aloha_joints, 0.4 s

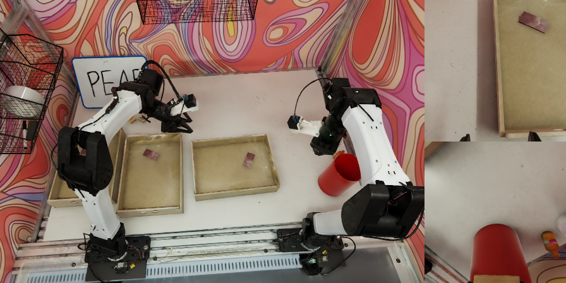R joints -5 79 77 -85 3 -63, 231 -337 186, 5 -6 -100, 83 -55 7, 28. L joints -18 111 91 -54 42 65, 365 70 150, 0 -70 -71, -100 -1 2, 39. Camera -136 -4 870, 51 -1 -86, -5 -100 -2
[-0.313, 1.934, 1.596, -0.941, 0.725, 1.133, 0.40, -0.090, 1.383, 1.346, -1.476, 0.060, -1.093, 0.28]

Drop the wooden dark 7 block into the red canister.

[-0.313, 1.934, 1.596, -0.941, 0.725, 1.133, 0.40, -0.516, 1.362, 1.307, -1.479, 0.008, -1.443, 0.00]
